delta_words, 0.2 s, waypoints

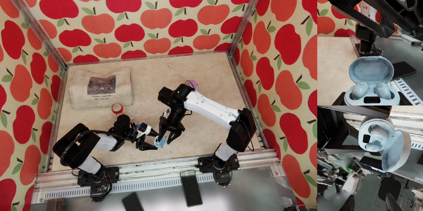R 11 768 248, -40 65 -65, 90 43 -13, 39. L -24 853 265, 96 9 -28, -26 -16 -95, 59. Camera 977, -2 88 48, 100 2 0

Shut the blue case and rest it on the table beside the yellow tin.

R left 3 up 18 away 45 tipaway 12 cw 3 tipleft 1 open 10 L left 6 down 4 away 32 ccw 7 tipleft 1 close 15
